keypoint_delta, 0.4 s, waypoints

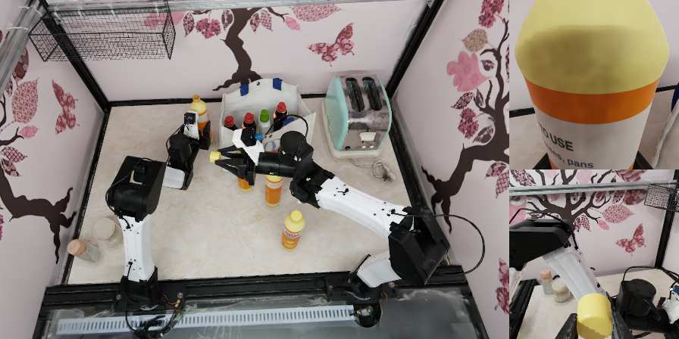R -93 635 399, -99 1 15, 15 1 99, 27. L -202 850 677, 21 10 97, 98 1 -21, 46. Camera 962, -2 87 50, 100 2 0

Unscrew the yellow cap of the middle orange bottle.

R500500500504501526496500473 L498502501525504496465504505
